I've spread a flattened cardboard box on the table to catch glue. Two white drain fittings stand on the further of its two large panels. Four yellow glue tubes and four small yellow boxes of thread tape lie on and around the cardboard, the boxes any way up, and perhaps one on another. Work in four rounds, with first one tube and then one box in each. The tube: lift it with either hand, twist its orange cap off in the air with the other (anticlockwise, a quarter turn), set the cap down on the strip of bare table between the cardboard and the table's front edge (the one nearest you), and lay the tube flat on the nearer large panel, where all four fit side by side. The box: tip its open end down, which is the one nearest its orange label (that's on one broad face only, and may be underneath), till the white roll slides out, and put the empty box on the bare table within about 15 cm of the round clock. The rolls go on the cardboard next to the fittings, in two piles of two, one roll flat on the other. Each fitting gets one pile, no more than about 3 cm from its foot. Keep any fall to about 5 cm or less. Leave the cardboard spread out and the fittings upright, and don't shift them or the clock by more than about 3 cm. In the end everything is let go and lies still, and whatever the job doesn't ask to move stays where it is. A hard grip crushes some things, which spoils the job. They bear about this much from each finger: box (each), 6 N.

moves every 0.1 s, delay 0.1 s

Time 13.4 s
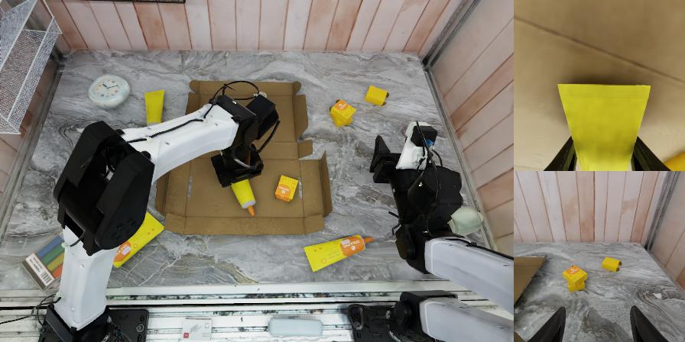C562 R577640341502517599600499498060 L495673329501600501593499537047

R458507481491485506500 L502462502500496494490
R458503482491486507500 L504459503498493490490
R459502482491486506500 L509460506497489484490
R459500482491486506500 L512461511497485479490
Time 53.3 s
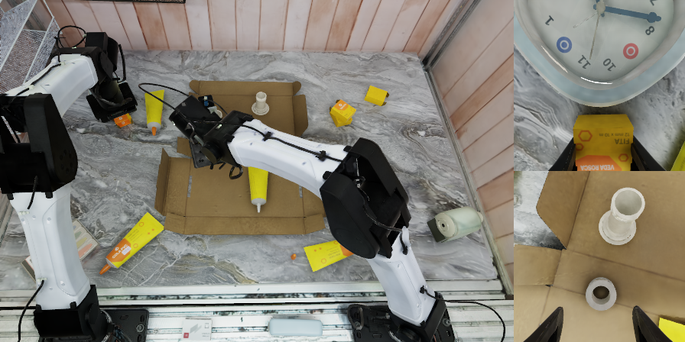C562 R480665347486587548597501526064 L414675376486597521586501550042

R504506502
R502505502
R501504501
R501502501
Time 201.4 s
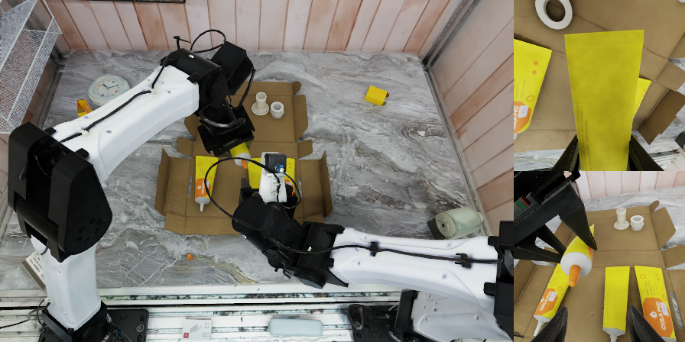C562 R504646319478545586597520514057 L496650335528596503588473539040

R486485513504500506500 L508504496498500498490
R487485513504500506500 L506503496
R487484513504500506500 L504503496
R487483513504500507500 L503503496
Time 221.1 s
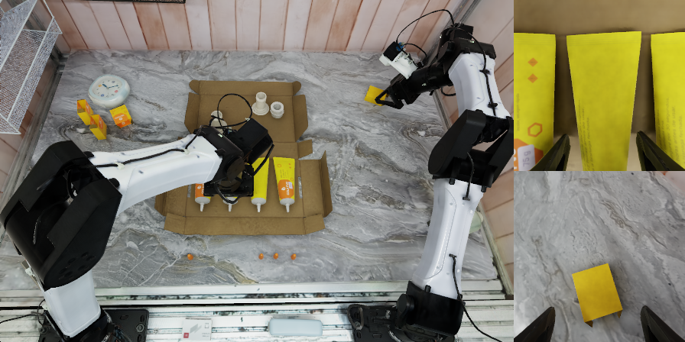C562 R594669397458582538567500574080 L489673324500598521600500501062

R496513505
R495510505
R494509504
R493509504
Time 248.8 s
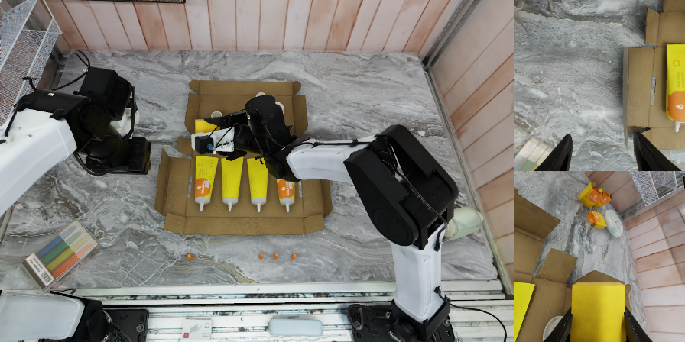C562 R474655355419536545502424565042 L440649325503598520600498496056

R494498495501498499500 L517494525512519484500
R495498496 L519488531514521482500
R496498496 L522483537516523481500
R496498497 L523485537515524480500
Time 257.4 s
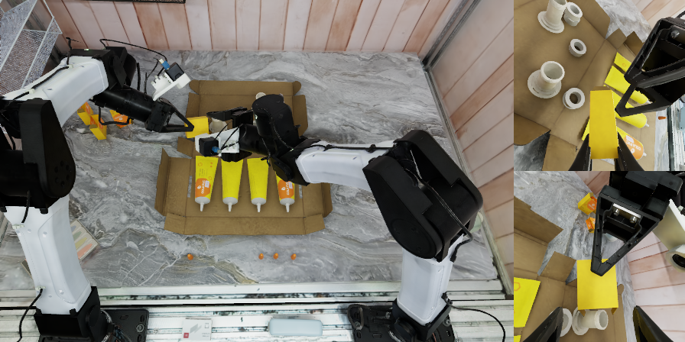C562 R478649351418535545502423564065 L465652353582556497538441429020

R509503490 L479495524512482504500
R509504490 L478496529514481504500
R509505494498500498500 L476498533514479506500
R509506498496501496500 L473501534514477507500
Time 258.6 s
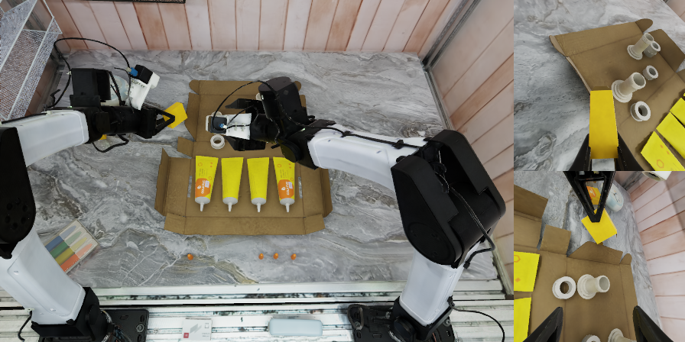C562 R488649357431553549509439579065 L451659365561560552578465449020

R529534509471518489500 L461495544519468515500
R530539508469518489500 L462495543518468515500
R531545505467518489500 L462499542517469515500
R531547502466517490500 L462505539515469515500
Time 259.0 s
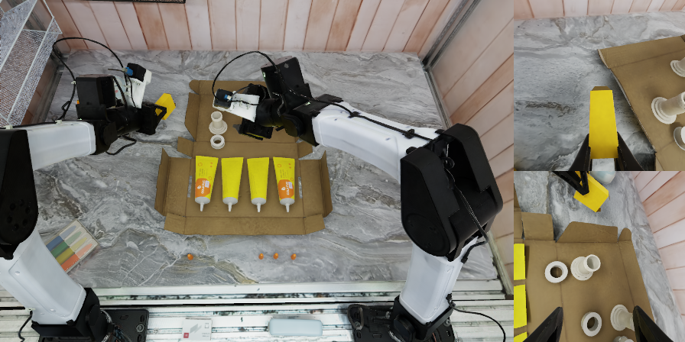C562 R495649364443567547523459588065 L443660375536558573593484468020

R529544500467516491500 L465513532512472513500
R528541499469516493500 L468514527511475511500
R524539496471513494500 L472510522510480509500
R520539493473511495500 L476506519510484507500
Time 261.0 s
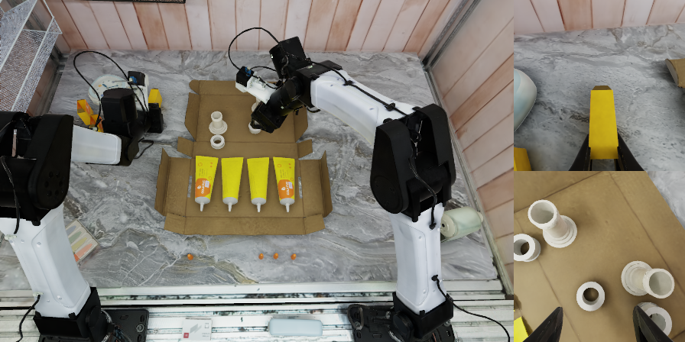C562 R506665370456586527549498587065 L434671384506550587600499493020

R501506495 L497502500
R500500498 L499502500
hold
hold
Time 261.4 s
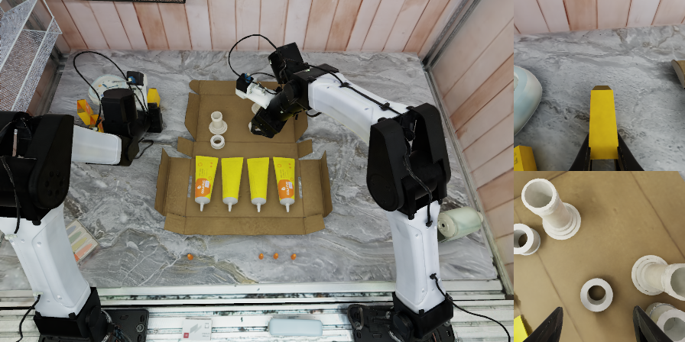C562 R507667369457587524548500587065 L434671384505550587600500495020

hold
R500498500
hold
hold
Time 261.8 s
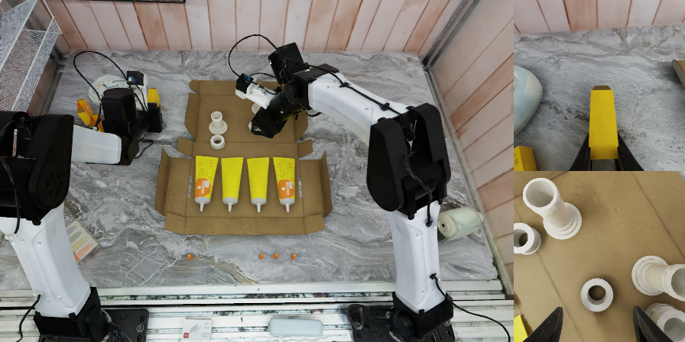C562 R507667369457587524548500588065 L434672385505550586600500495020

hold
hold
hold
R499503500 L501501499500501500524
R498507500 L501501499500501500524
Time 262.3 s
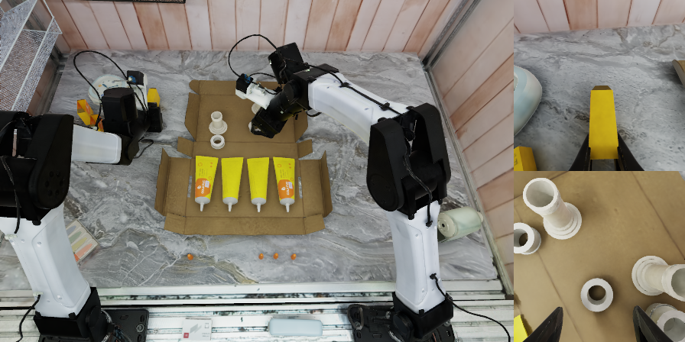C562 R507667369457587524548500588065 L434673384505551586600500495031

R497510500 L501498500501501500513
R497514501 L501491503503501500500
R498514500 L501489503504501500500
R497517499 L501489503504501500500
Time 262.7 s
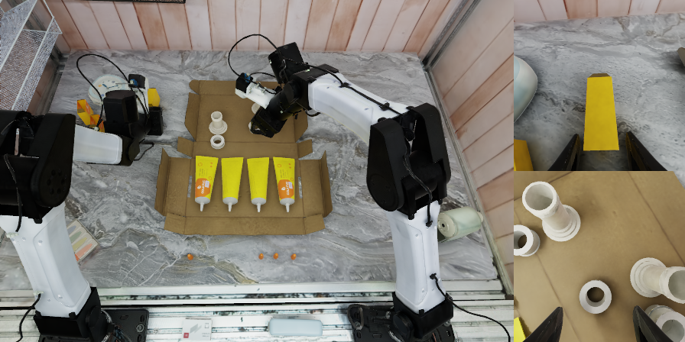C562 R506667370456586525548499588065 L434675383504553584600500495043

R497519499 L501490503504501500500
R496521499 L501490503504501500500
R496523499 L501491503503501500500
R495521499 L501493502
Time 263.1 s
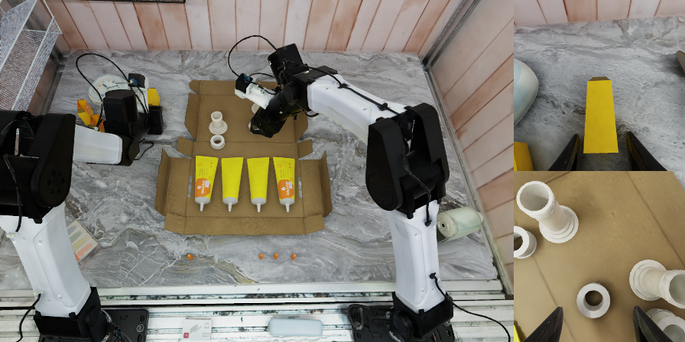C562 R506668370456586525548499588065 L434674384505552585600500494043

R495519499 L501494501
R495515499499501499490 L501495501
R494512500499501500490 L500495500
R495510500499501500494 L500495500
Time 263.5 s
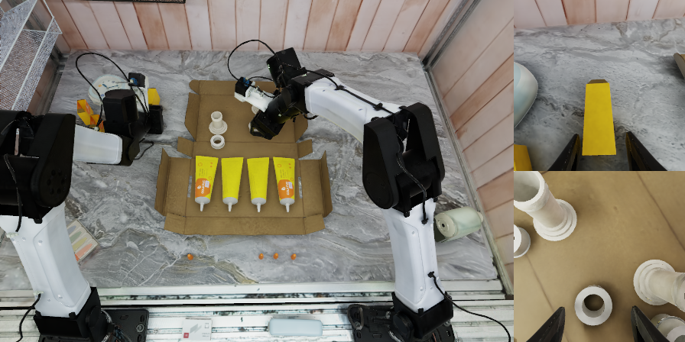C562 R506671370456587524548499588059 L434673384505551586600500494043

R495510500 L500496500
R495509500 L500497500
R495509500
R496507500
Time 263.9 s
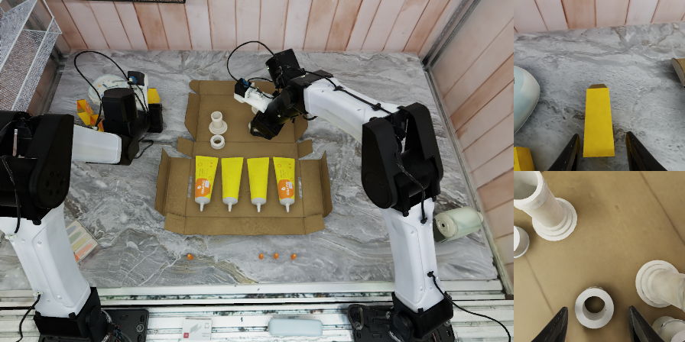C562 R505672370456587524548500588056 L434672385505550586600500494043

R497503501
R499500502
R500498503
R501499502
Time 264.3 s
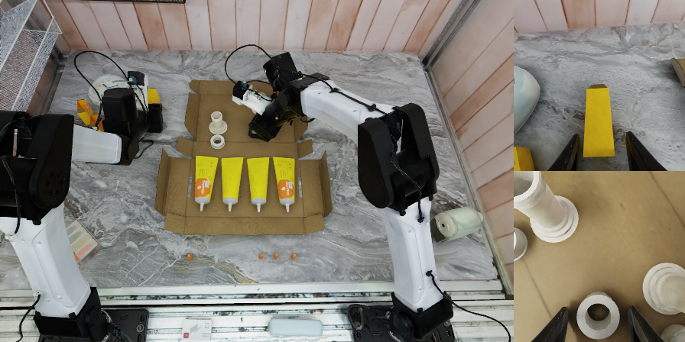C562 R504673370456587523548501588056 L434672385505550586600500494043

R501499502
hold
hold
hold
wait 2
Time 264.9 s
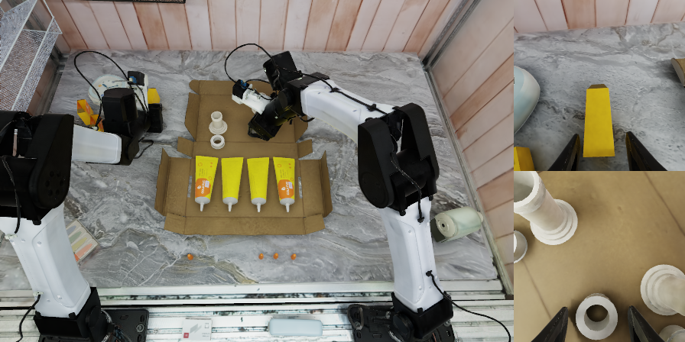C562 R504673370456587524548500588056 L434672385505550586600500494043

hold
R501501500500500500473 L500493500501500500500
R501500500500500500473 L500485501
R501500500500500500486 L500475504503500500500
R501500500500500500495 L500469507503499500500
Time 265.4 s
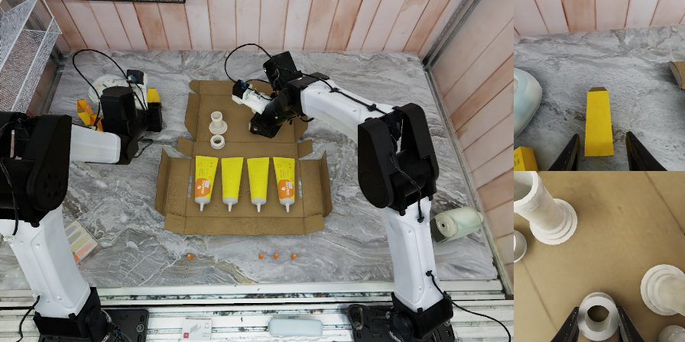C562 R504673370456587524548500588034 L434668385505549587600500494043

R501492500501500500495 L500468506
R501484500501500500495 L500467505
R500478496501501500505 L499467505
R499473492501502500500 L498469505
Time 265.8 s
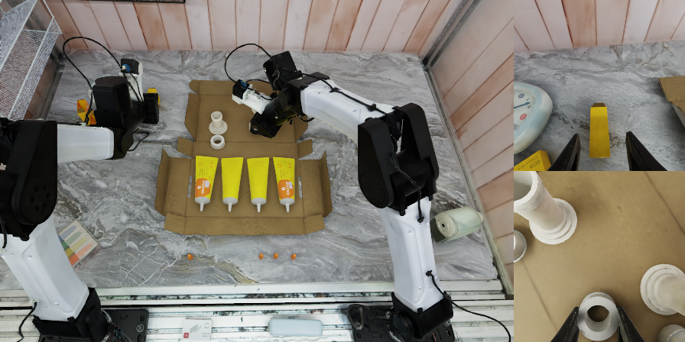C562 R504673370456587524548500587034 L434660385505548588600500494043

R494469486501505501500 L498477505
R488463480502507502500 L498484504
R480462473503510502500 L499501501497499500500
R475465470503512502500 L499513498496499500500
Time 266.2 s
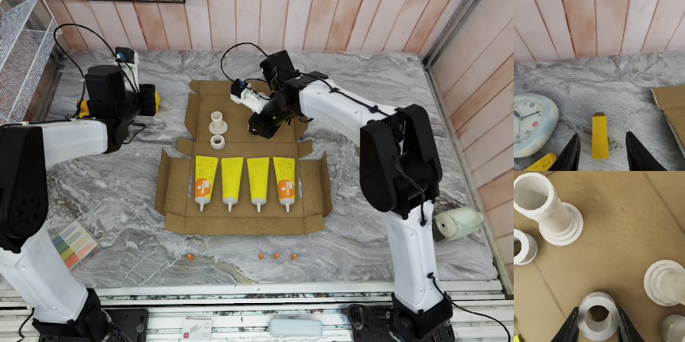C562 R503670367459588525552500585034 L434654385505548588600500494043

R470471475502514502500 L499512500497499500500
R469476482502516503500 L498511500
R471481489501517502500 L498510501
R472482495501516501500 L498511500
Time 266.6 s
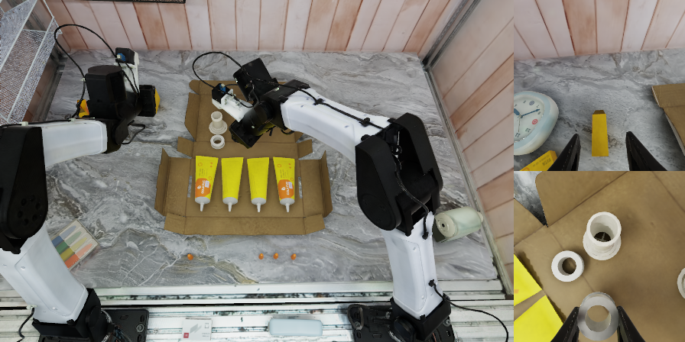C562 R491666358463588530562500579034 L434654384505549587600500494043

R474483500502515502500 L499511500
R478493501500513501500 L499511500
R486507497498510499500 L499510500
R489512498497509498500 L499510500
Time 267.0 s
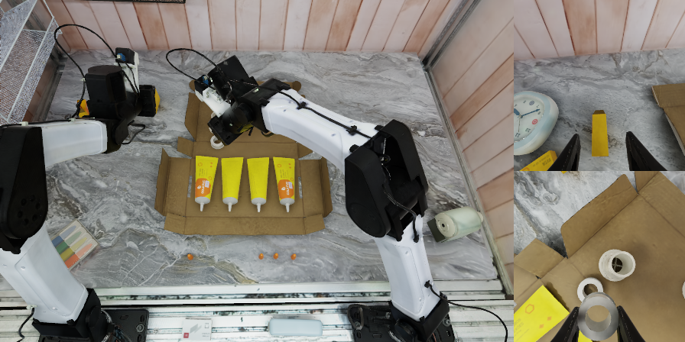C562 R482660359463586536570500571034 L434655384505549587600500494043

R492511499499507499500 L499509501
R491506501501505500500 L499507501
R494506500501503500500 L499503501
R496507500
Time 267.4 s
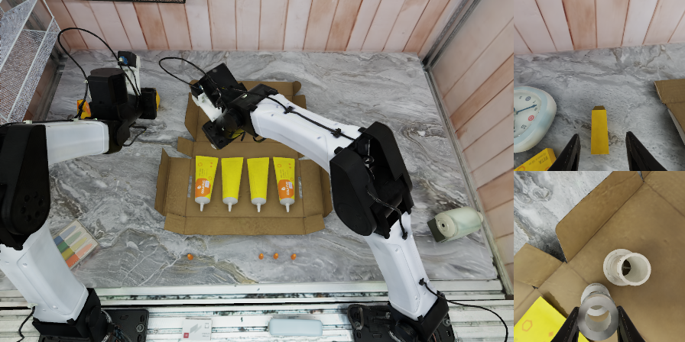C562 R480665358467587536573500568034 L434657384505551586600500494043

R497507499501502500500 L500497501
R497505499 L500498501
R498508498 L500498501
R499510497 L499498501
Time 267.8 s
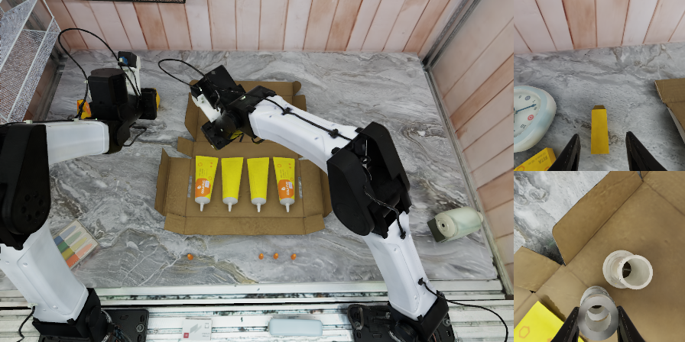C562 R480665359467587537574500567034 L434658384505551586600500494043

R499512497 L499498501
R499514496 L500498501
R499512496 L500498501
R500511496 L500498501
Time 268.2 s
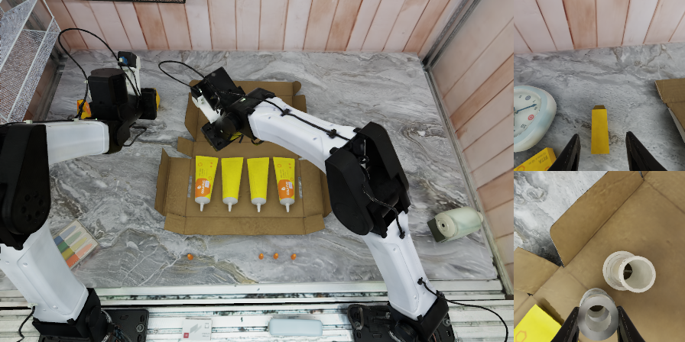C562 R480667359467587537574500567034 L434658384505551586600500494043

R499508496 L500498501
R498507497500500500500 L500498501
R498507497 L500498501
R499507497 L500498501
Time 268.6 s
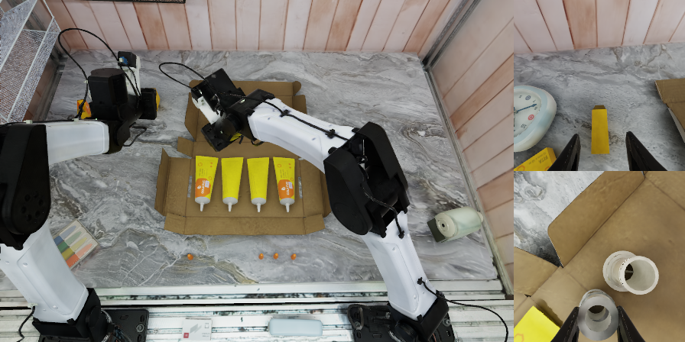C562 R479668359467587537574500567034 L434658384505551586600500494043

R499506496 L500498501
R499506496 L500498501
R499505496 L500498501
R499503497
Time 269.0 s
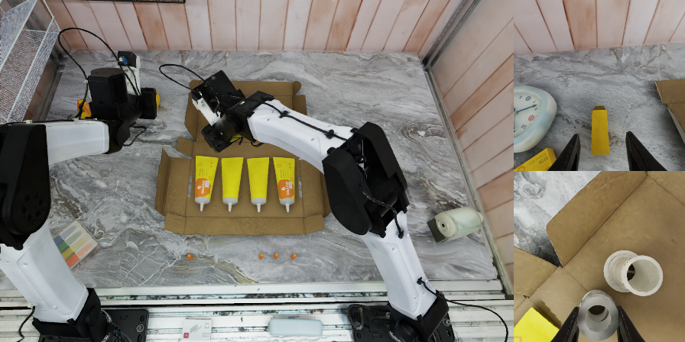C562 R479669359467587537574500567034 L434657384505551586600500494043

hold
hold
hold
hold
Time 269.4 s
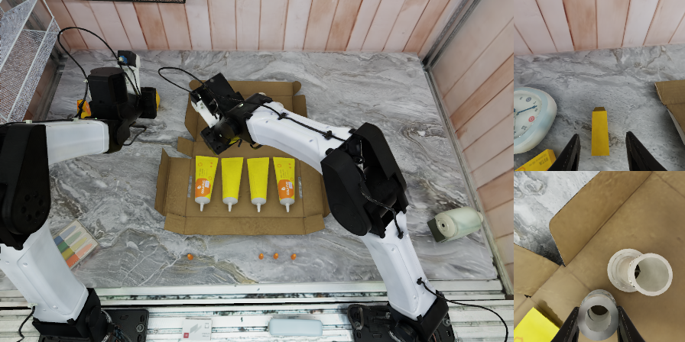C562 R479669358467587537574500567034 L434657384505550586600500494043

R501499501500500500524 L500501495
R501499500500500500524 L500501490
R499489502501500501515 L500499481
R498480503502500502500 L499495471
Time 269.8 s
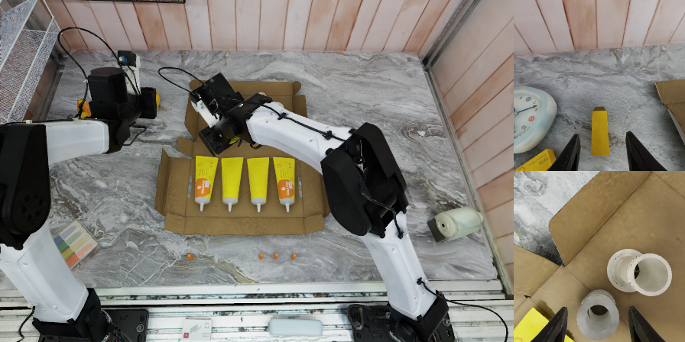C562 R479669358467587537574500567057 L434658384505551586600500494043

R498469503502500502500 L499487463
R499459503503500503500 L498479460504500500500
R506458499502501502500 L498480457504500500500
R515462495501502501500 L498486455502500500500
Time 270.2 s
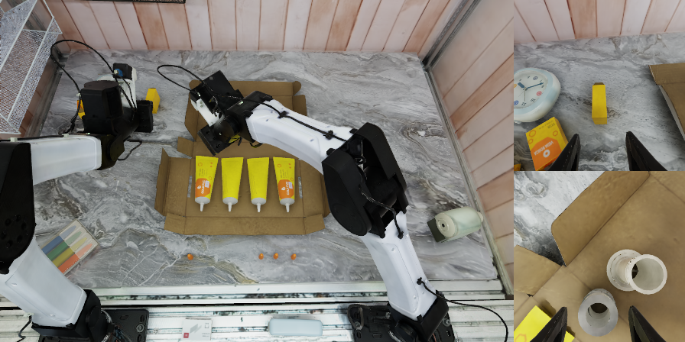C562 R479668358467587537574500567057 L433657372505553585600500494043

R524460493502504502500 L499488456
R531461493503505503500 L499489456
R537464493503506503500 L499492458
R539466497504508504500 L498496460
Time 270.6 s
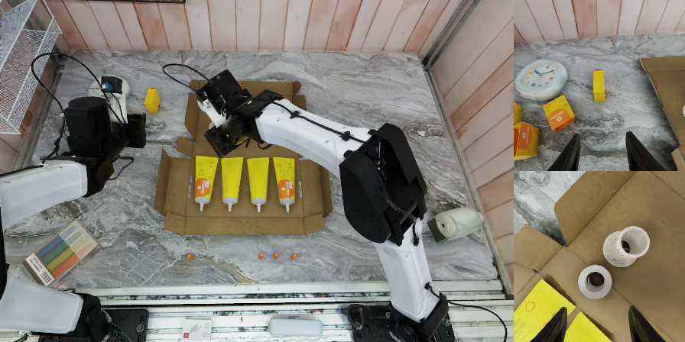C562 R487663353470588536576500565057 L432651358505550586600499494043

R540468497504508504500 L498500466
R539469496505508504500 L498502469
R538470495505508504500 L498504473
R537471495505508504500 L498505474
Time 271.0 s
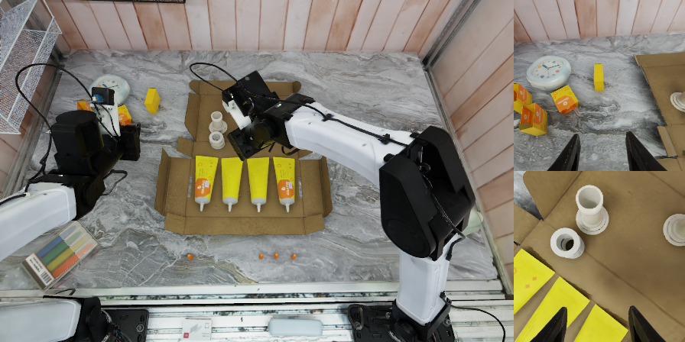C562 R499660349473588538581499559057 L432648351505549587600499494043

R538472495505508504500 L498506478497500500540
R539473495505508504500 L498507480497500500540
R540474495504508503500 L498507482497500500530
R539475495504508503500 L497506482497500500510
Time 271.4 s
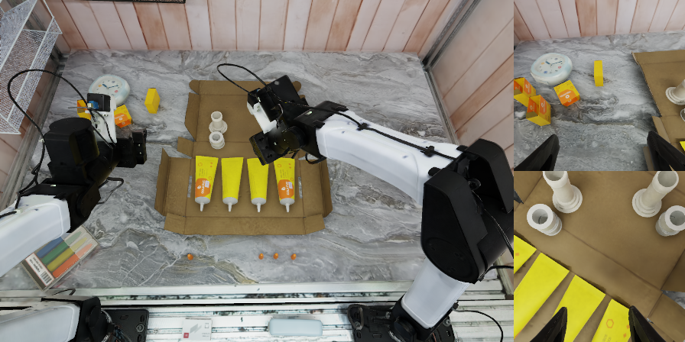C562 R512657345475588541585500552057 L432647347505549587600499494085

R539477493504507503500 L497505482498500500506
R541480490503507502500 L497505483
R541481489502507502500 L497506483
R540481489502507501500 L498507484497500500500
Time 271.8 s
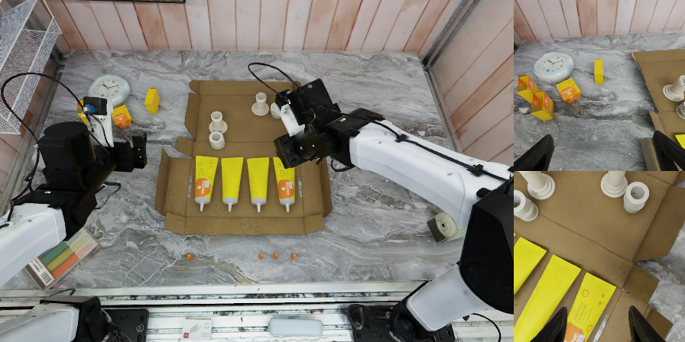C562 R527653342479587544590500544057 L432645343505549587600499494092

R536483489501506501500 L498508488
R533486487501504501500 L498509492498500500500
R528488488500503500500 L498511493
R525489489500502500500 L498510493
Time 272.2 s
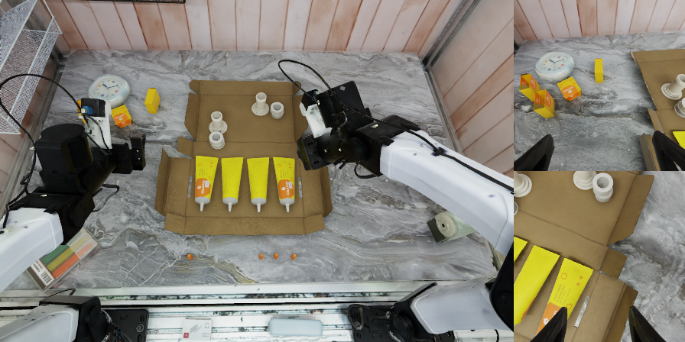C562 R538650339482587547593500537057 L432645342505549587600499494092

R519489491500501500500 L498510493
R517491491500500500500 L498510494
R515492491500500500536 L498510493
R513492491500500500536 L498507495
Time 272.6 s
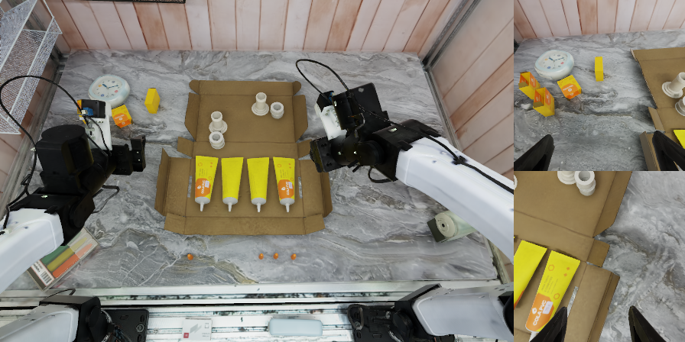C562 R543649337484587547594499533074 L431647341505551586600499495092

R511492492500499501518 L499502498
R510492492 L500497500
R509492493501499501500 L501497501
R508492493 L501497501
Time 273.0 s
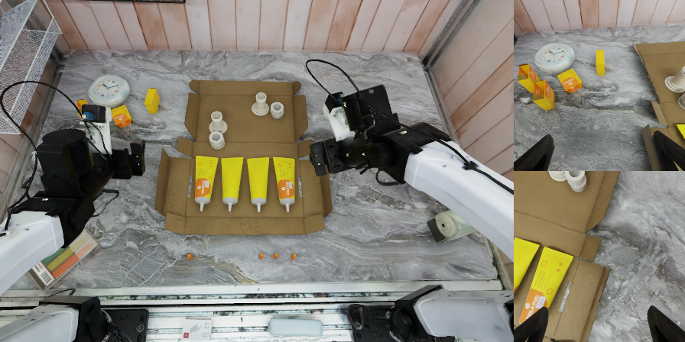C562 R546649337485587548595499531092 L431648340505552585600499495092

R507492493 L501497501
R508492494
R506495496500498500500
R503498497
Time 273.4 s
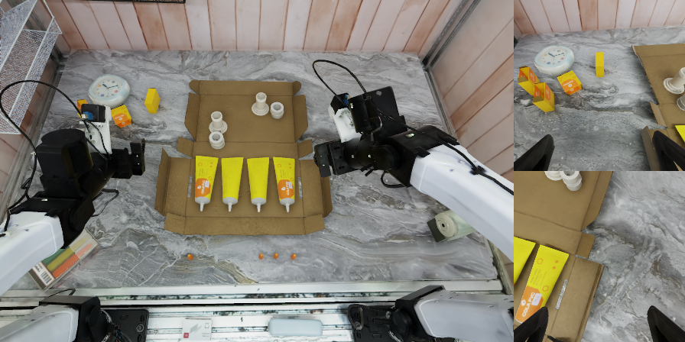C562 R548648336485586548595499530092 L431647341505551586600499495092

R500498497
R500498497
R500498498
R501498498
R501498498
R499498497
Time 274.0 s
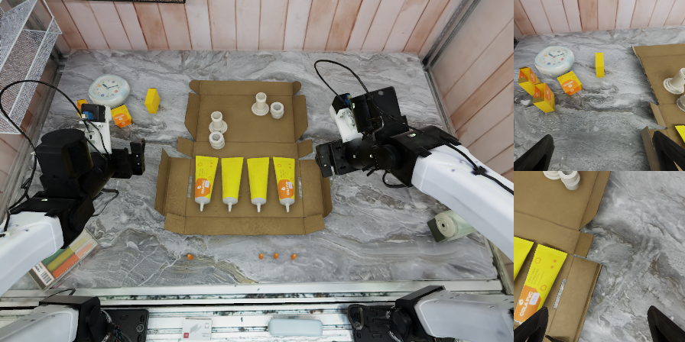C562 R549649336485586548595499531092 L431647341505551586600499494092

R500498498
R500498498
R500498498
R500497498
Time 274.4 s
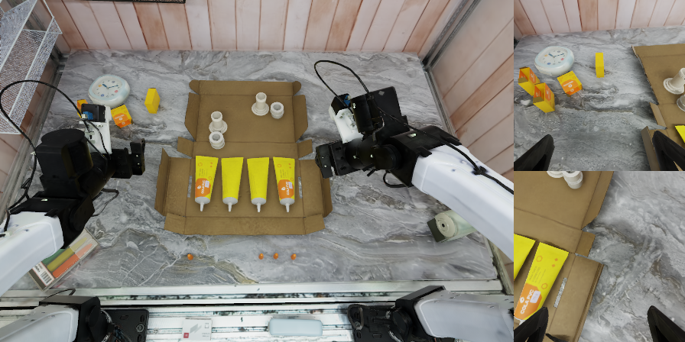C562 R549649336484587548595499532092 L431647341505551586600499494092

R500498499
hold
hold
hold
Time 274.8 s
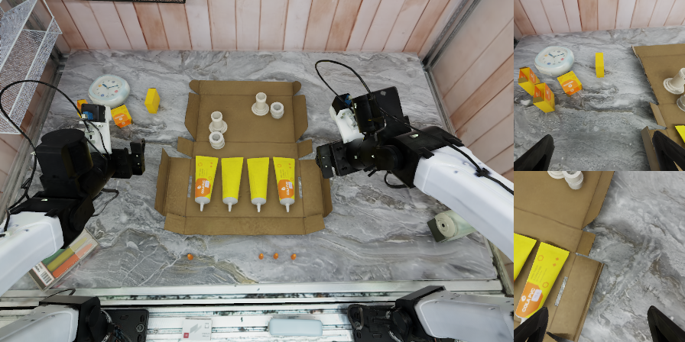C562 R549648335484586548595499532092 L431647341505551586600499494092

hold
hold
hold
hold
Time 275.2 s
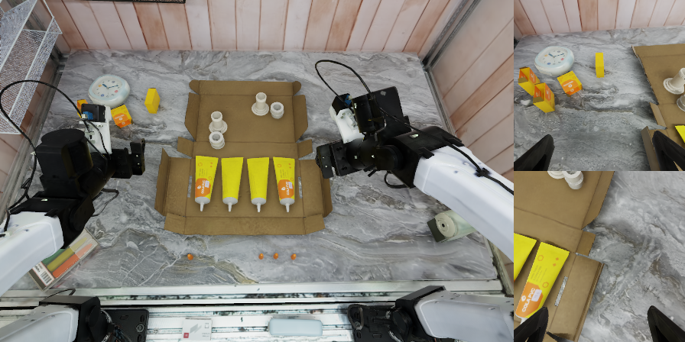C562 R549648335484586548595499532092 L431647341505551586600499494092

hold
hold
hold
hold
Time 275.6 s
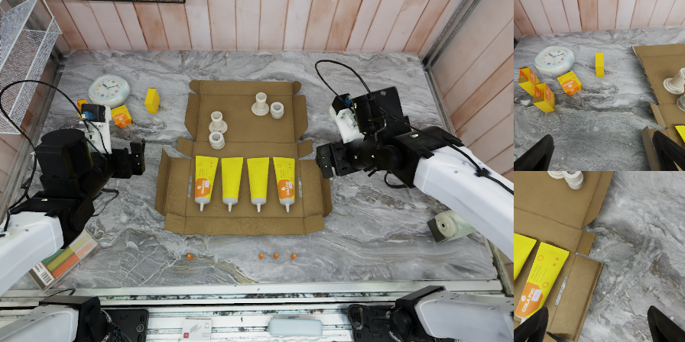C562 R549648335484586548595499532092 L431647341505551586600499494092

hold
hold
